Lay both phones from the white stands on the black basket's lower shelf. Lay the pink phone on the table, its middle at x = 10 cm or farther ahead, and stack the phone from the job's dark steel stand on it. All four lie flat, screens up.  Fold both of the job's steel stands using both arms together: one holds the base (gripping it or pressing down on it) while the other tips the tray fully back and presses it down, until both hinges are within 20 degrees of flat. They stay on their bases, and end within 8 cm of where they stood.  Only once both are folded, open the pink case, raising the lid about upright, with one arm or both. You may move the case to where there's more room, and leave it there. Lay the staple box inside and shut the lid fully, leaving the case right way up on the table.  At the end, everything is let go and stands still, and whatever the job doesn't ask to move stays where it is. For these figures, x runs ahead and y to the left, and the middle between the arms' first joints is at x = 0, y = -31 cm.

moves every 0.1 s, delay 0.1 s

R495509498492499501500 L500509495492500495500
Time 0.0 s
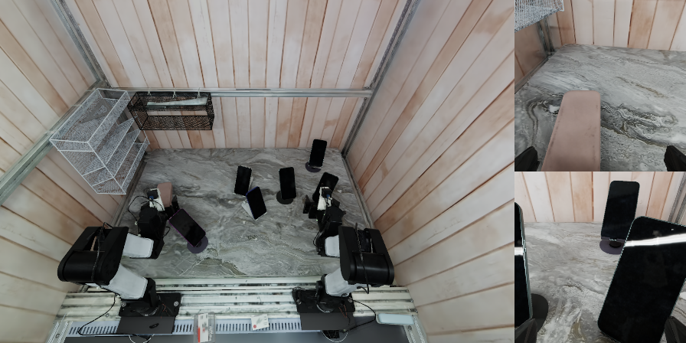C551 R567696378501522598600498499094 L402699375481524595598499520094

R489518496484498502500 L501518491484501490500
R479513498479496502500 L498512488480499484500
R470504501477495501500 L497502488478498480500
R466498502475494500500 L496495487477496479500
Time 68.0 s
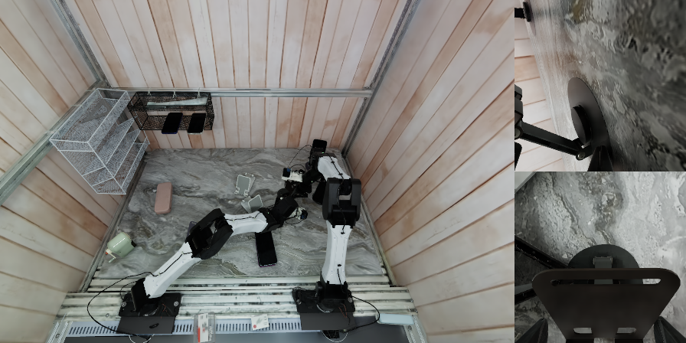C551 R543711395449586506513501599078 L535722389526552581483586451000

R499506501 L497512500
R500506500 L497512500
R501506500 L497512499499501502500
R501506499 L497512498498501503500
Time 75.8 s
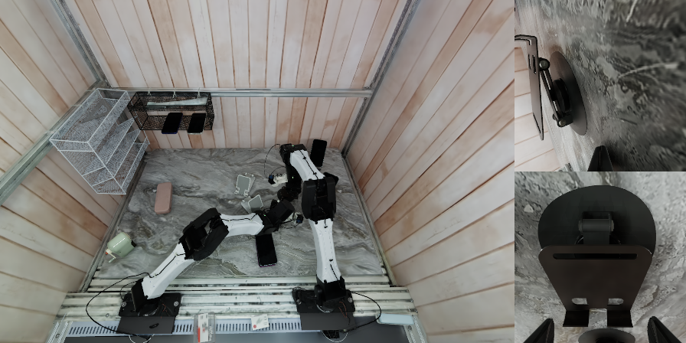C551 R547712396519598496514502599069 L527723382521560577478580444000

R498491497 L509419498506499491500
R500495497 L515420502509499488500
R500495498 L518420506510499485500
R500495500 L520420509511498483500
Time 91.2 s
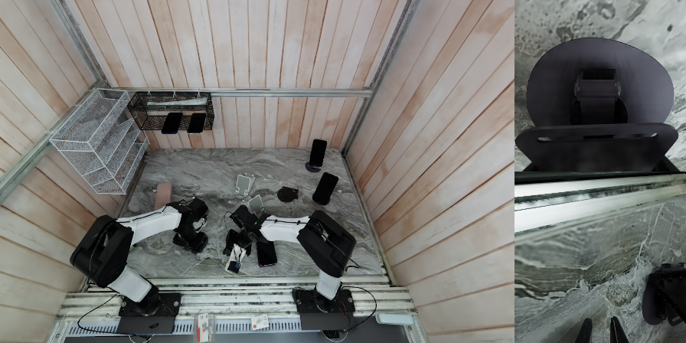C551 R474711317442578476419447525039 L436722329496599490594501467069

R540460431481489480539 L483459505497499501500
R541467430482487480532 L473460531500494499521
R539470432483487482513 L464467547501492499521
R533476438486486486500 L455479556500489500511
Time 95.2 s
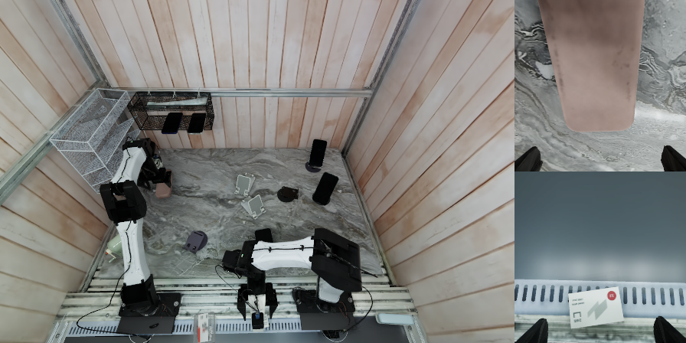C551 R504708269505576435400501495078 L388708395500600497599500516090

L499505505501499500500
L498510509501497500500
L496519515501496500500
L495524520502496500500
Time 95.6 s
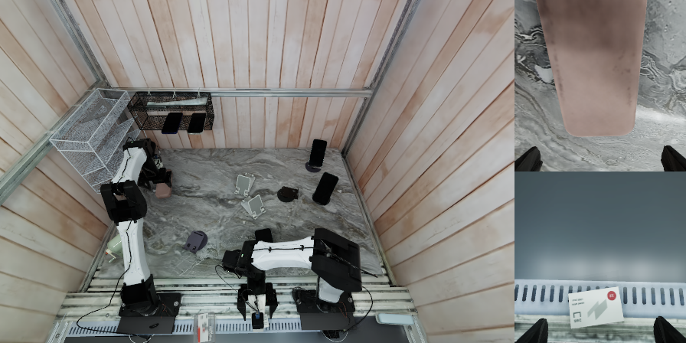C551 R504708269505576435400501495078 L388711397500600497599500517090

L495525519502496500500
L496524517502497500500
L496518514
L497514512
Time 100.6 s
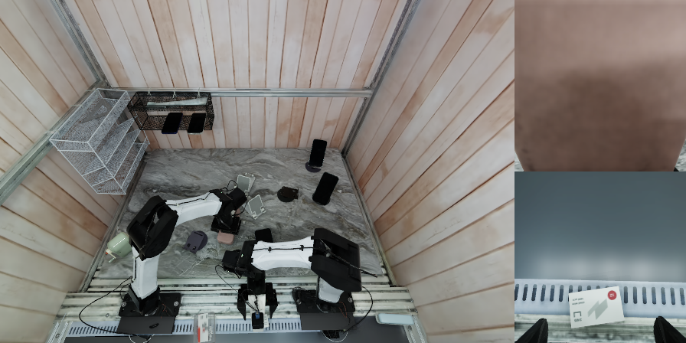C551 R504708269505576436400502495078 L471724347500600499599500484068

L498504498
L498504498
L498504498
L497504498
L497504498
L498504498
L498504498500500501519
L498504498500500501519
L497504498500500501513
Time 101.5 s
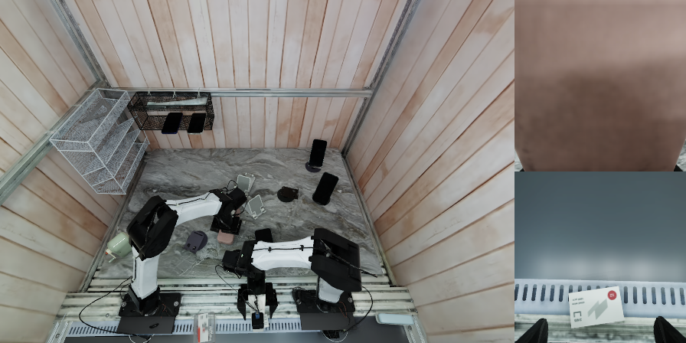C551 R504708269505576436400502495078 L471724347500600499599500484085

L497504498
L497504498
L497504498
R499508500501499502500 L496499499
R497517500502498503500 L496495500499501502500
R499526498501498503500 L498490507
R502533496 L501486515
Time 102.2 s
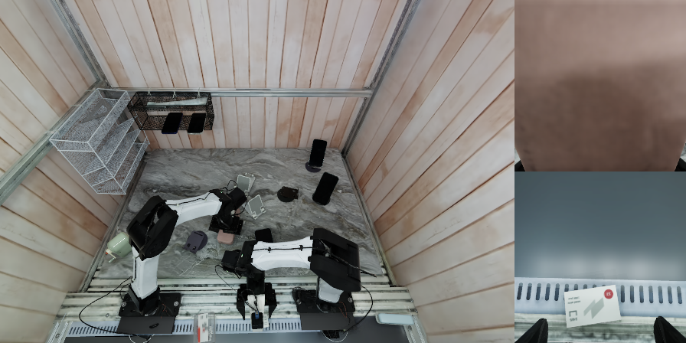C551 R503711269504577436400500495078 L471724347499600498599501484085

R504532494 L504484526
R502528492501498501500 L504484532
R502521492 L503487530501502500500
R503516492500498500500 L502489524501502500500
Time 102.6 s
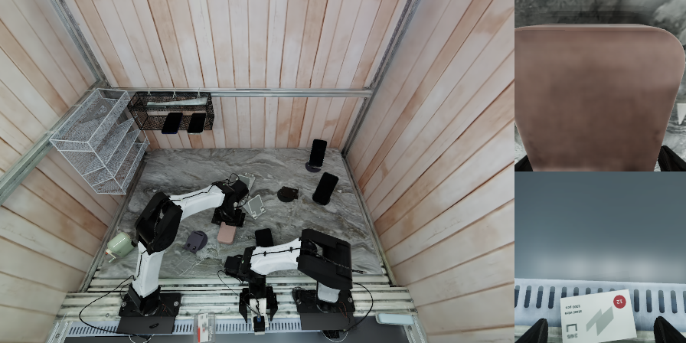C551 R505719268505577436400501493078 L473721357500600499599500485085

R504511495 L500491513
R503507496 L500491506
R504505497 L499491502
R504504496 L500492502
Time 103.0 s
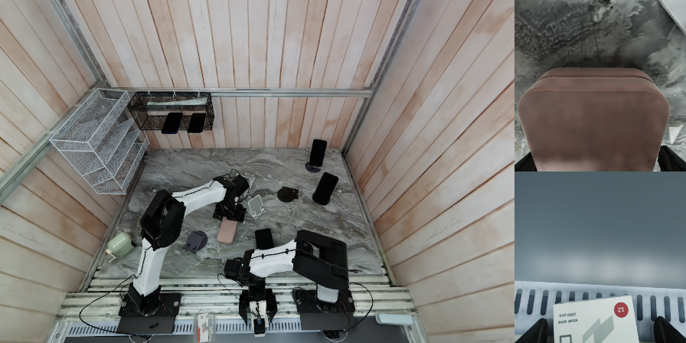C551 R504721267505577436400500492078 L473721360499600499599500485085

R505504496 L500492503
R505504496 L501493503
R504503497 L500495502
R501501498 L499496502
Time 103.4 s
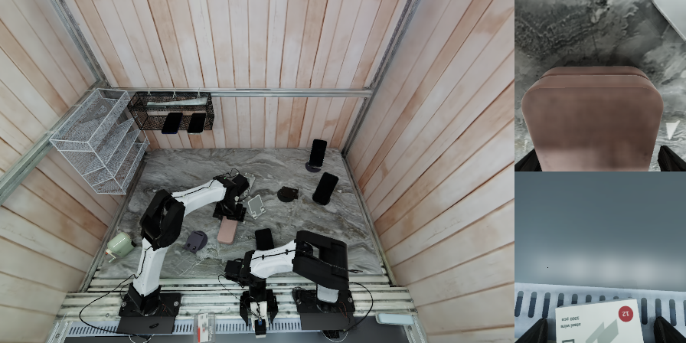C551 R505722266506577436400501491078 L473720360499600499599500484085

L500497501
L500497502
L500497502
L500497501
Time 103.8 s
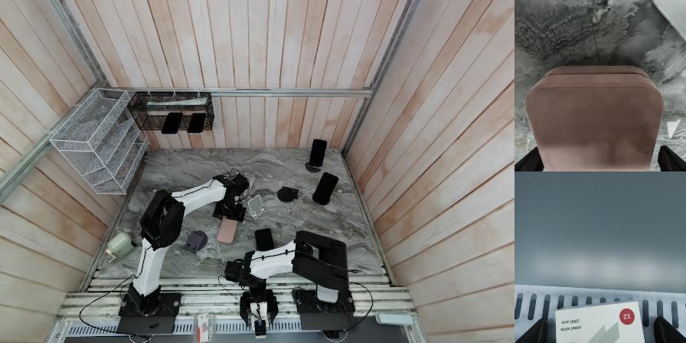C551 R505722266506577436400501492078 L473719360499600499599501483085

L501498501
L501498500
L501498500
L501498500
hold
L501498500
L501498500
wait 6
R501500500500500500492 L499497499500499500496
R501500500500500500492 L499496499
R500500500500500500472 L499497499500499500479
R499499500500500500476 L499498499500499500481
R502490500500501498488 L504497499499500493490
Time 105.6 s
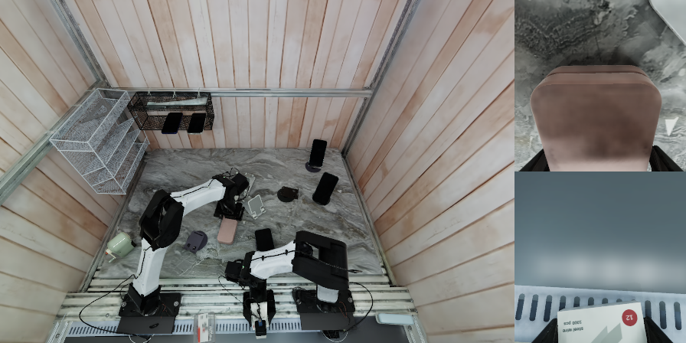C551 R506722266506577436400501492056 L473719360499600499599501483067

R504481500500501497492 L509496500498501486500
R498473513503509496492 L508492499496502476495
R488467527506517498492 L508489499494503467495
R479472549509531499490 L506488499494503463505
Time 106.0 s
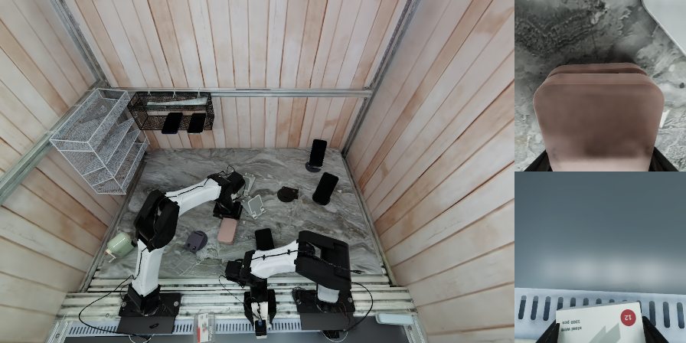C551 R506717268505577436400505498056 L472717360514599497598486485067

R475480566511540498490 L508487499494504461500
R475488575511546497490 L510487498495505460500
R472489578511548498490 L511486498495506459500
R469488580511549500490 L510485497495505458500
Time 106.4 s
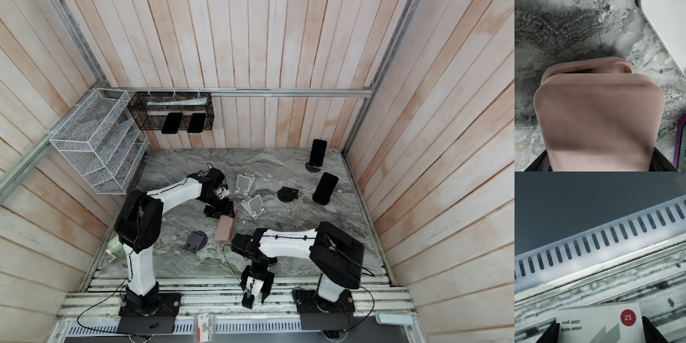C551 R499713288482581444410508542056 L469714361545589492588454488067

R467486582511550502490 L509483497496505457500
R466484585510551504490 L508482497496505456500
R466483587509553506490 L506482496496505456500
R465481589508553508490 L505483496496505456500
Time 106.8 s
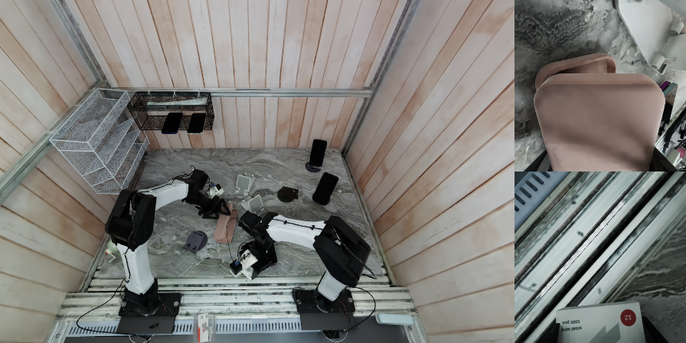C551 R492712309461584463442508581056 L467711362572568489568427491067

R465479591507554509490 L503488494495505456500
R465478592506553511490 L501495492493504457500
R467479592505553513490 L499497491492503457500
R474483578505543511490 L499497491492502462500
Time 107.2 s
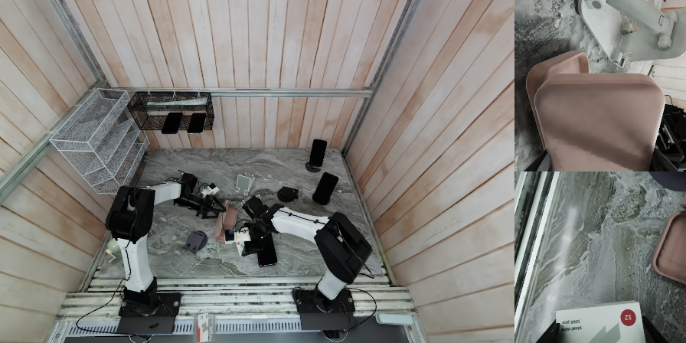C551 R485710330445583488488507599055 L465710362590541485540409493067

R478484565507533510490 L499495493493500467500
R482482549508521509490 L501493499495499474500
R485481538509513508490 L501495501495498481500
R488480531510508507490 L502496502495497485500
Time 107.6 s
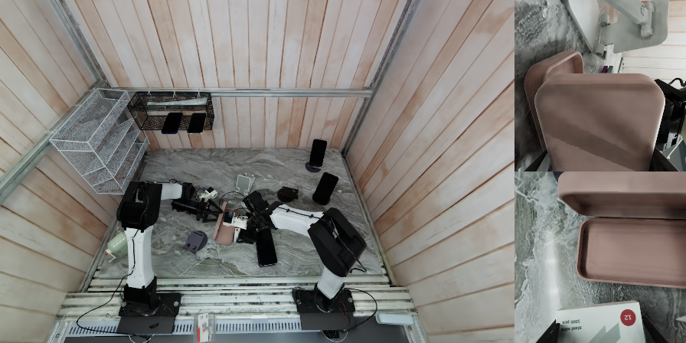C551 R483711340442582499512509599055 L464711361596522481521402495067

R489480528510506506490 L501496501495497488500
R489481526510505506490 L501496501495496490500
R489481526510504506490 L501498501495496491500
R491483522510503505490 L501499501494495491500
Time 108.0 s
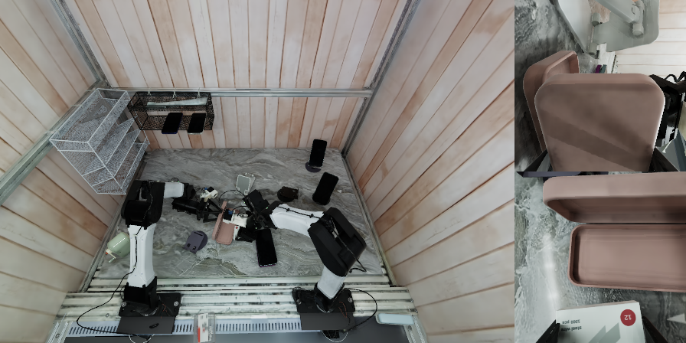C551 R482709343441580503515507599055 L464710361596519480518402494067

R494488516507502504490 L501499501494495491500
R496493508504501502490 L501499500494496492500
R498495504 L501500499495497494500
R499497502 L501498499497498496500
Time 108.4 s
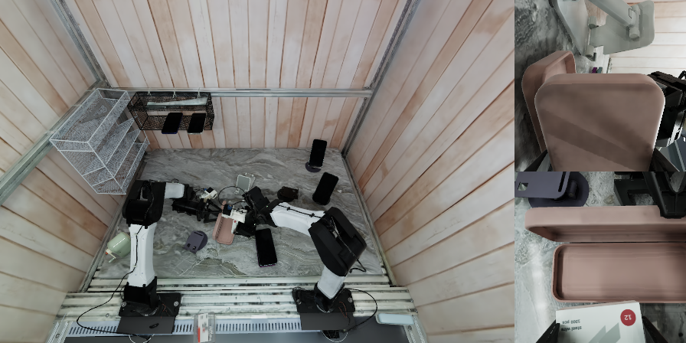C551 R480707347439578509517502599055 L464711362598513482513401498067

R499498500 L501497500498499498500
L501497500
hold
hold
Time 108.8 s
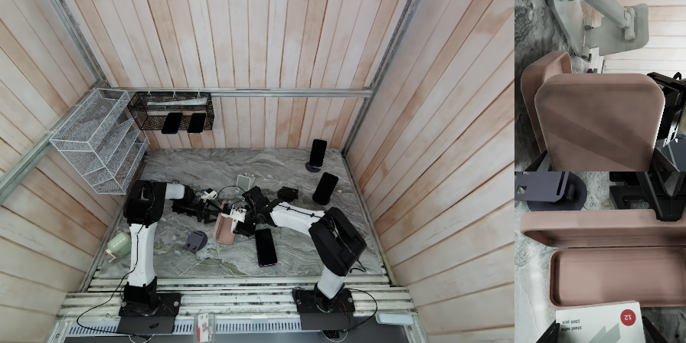C551 R480707347438578509517501599055 L464710362598510484510401500067

hold
hold
R491504502501501501490
R481508506502502502490
R472517508502502502490
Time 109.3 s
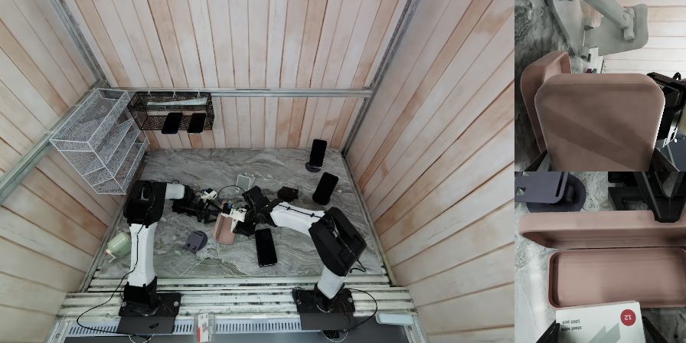C551 R479706348438577511518500598055 L464710361598510484510401500067

R466526506
R473530503
R482529502500501500490
R491523501500501500490
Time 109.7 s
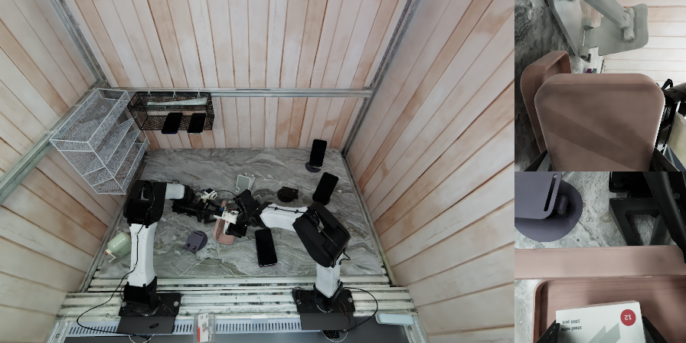C551 R470715349438578511518501598055 L464710361598510484511401500067

R496520500500500499490
R498515498
R499513496
R500511496
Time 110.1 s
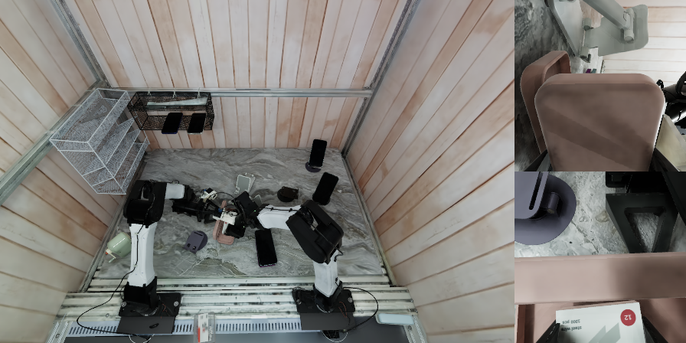C551 R469717350438577512519500598055 L464710362598510484511401500067

R500510495
R500511495
R500511495
R501510495
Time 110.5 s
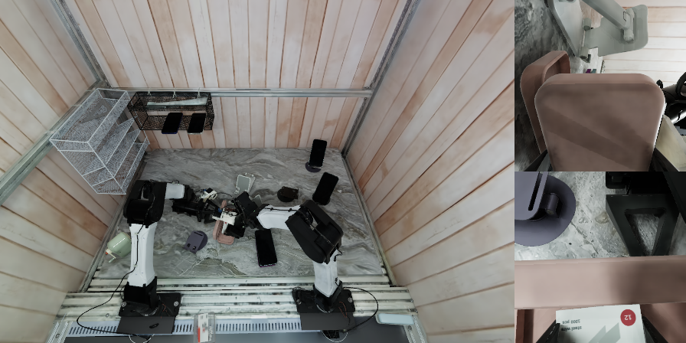C551 R469718350438577512518500598055 L464710362598510484511401500067

R502507496
R502504497
R502503498
R502502498
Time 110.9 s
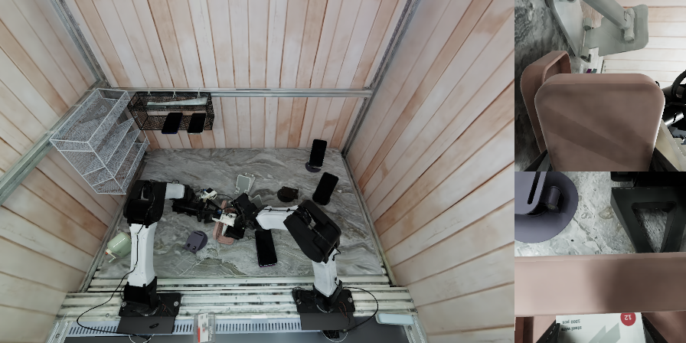C551 R469719349438578511518500598055 L464710362598511483511401500067

R501501499
hold
hold
hold
R500500500500500500514
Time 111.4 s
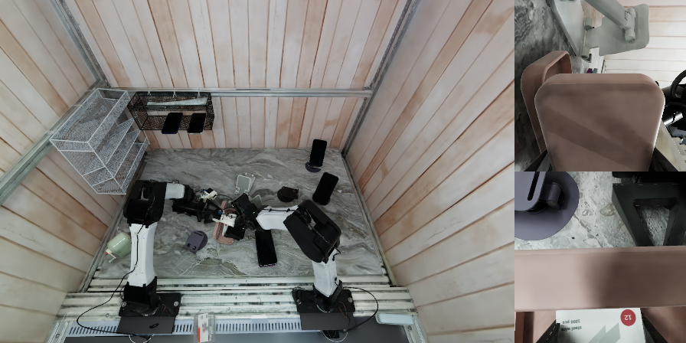C551 R469720349438578511518501598055 L464710362598511483511401500067

R500500500500500500513
R500500500499500500510
hold
hold
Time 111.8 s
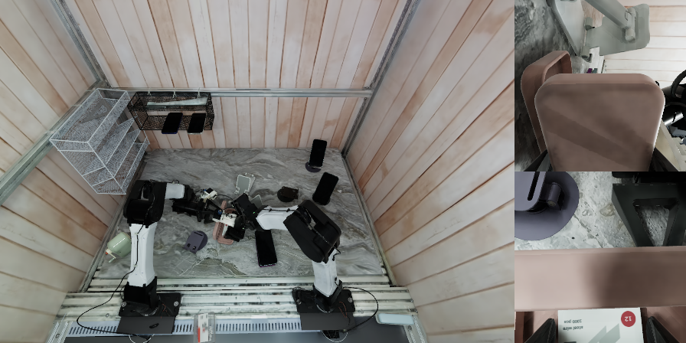C551 R469720349438578511518501598067 L464710362598511483511401500067

hold
R503495497
R506490495498500498500
R512478494498499498500
R517464493
R528452491 L500503502501499503500
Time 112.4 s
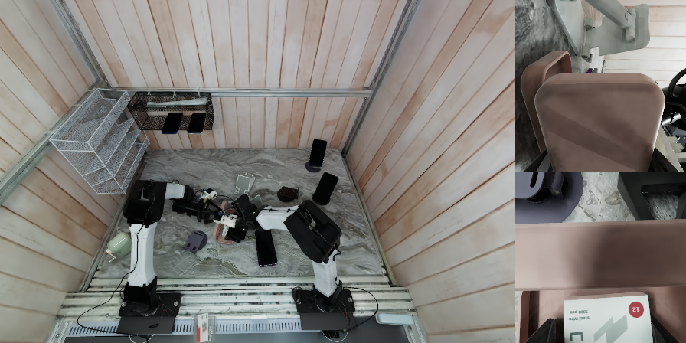C551 R472719346441581508518503598067 L464710362598511483511401500067

R537449488502498503500 L501506505501499507500
R551462476501498502500 L502506504501499513500
R560477464 L503506504501499520500
R553487461498498500500 L504507502502498527500
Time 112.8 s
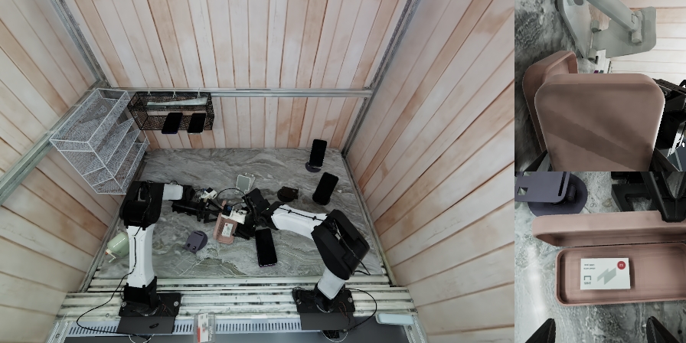C551 R485705343439578512520500598067 L464711362597520484520402498067

R542489467499498501500 L505509500502498533500
R523492479 L504510499502497536500
R512496488 L503510499503497537500
R504498493 L502512498503497537500
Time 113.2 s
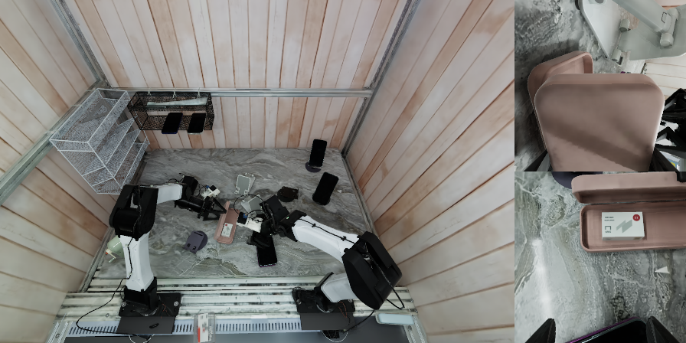C551 R495703336439578512520501598067 L467711362585550485550413493067

R503499495 L500512498503496538500
R503498495 L499511499504496538500
R503498495 L497511500504496539500
R503498496 L495511499504496539500
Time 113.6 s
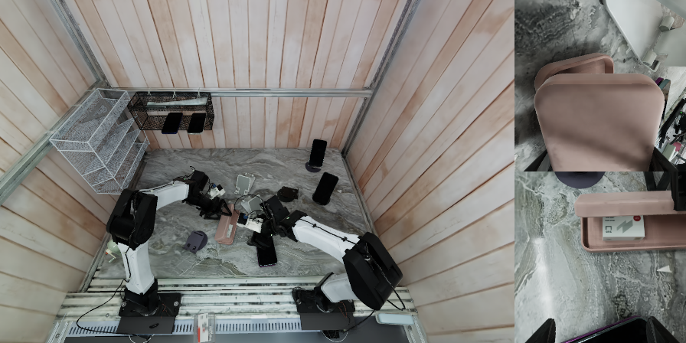C551 R495703335439578511519501598067 L470713360563577488576436488067

R502498497 L493511500504495539500
R501498498 L491511500505495539500
L491511502505495539500
L491514503505496538500
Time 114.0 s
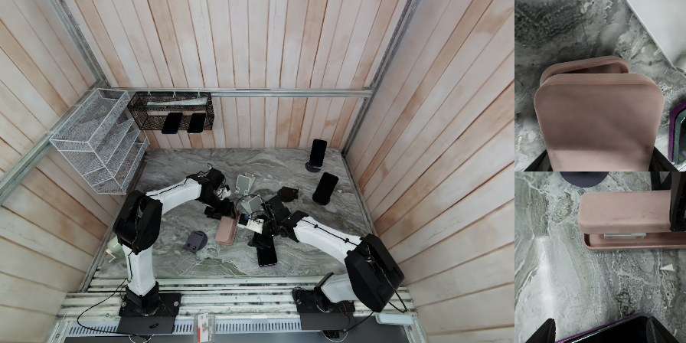C551 R496702334438578510518502598067 L472713359533594493593466485067

L492517503505496538500
L493516502505497530500
L495513503504498523500
L494508503503498514500
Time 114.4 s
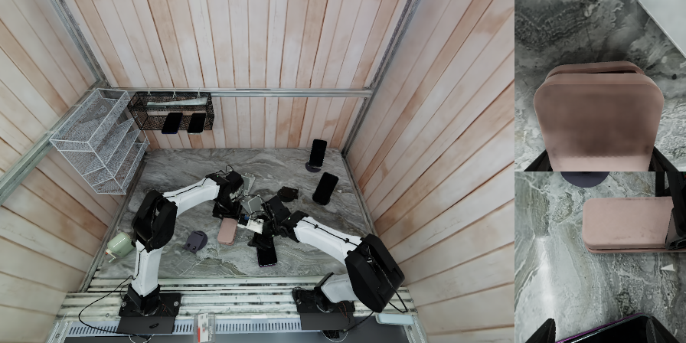C551 R496702334438578510518502598067 L474717359507600497598493483067

L494506505502498508500
L494505505502498505500
L495505505501498504500
L495505505501498504500
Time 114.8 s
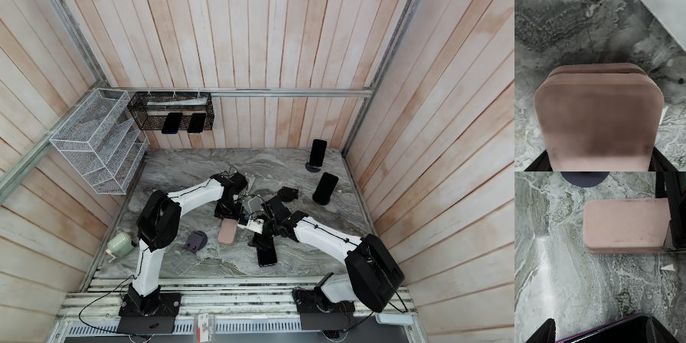C551 R496702334438578510518502598067 L474717359503600498599496483067

L495505504501498504500
L496505504501498504500
L496504504501499504500
L497503503501499503520
L498501502501500502520
